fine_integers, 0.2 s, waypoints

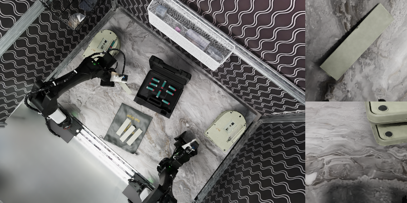R 384 -323 35, 87 -7 -50, -14 -99 -10, 93. L 357 228 67, 7 -25 -97, -84 -54 8, 46. Camera 309 -103 1096, 10 8 -99, 64 -77 0
38413,-32341,3539,-26858,2637,-15675,9320,35698,22790,6701,25875,-13962,2667,4564

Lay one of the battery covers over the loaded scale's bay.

38431,-32340,3573,-26850,2635,-15691,9320,36679,22833,8426,20528,-18980,3327,4638
